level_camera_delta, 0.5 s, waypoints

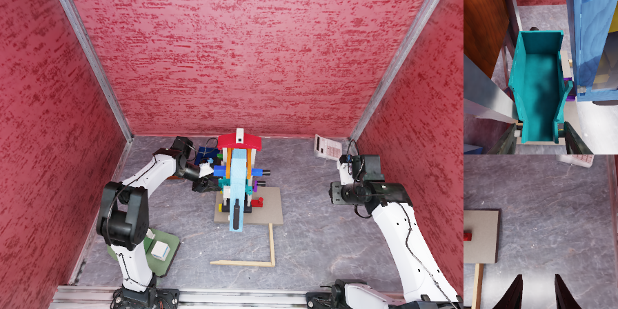R 351 673 404, 1 85 52, 100 0 -2, 33. L -45 735 482, 82 57 -1, -2 1 -100, 50. Camera 898, 0 76 65, 100 -1 0

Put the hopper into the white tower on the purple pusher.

R500500500500500500500 L500503498500501500456
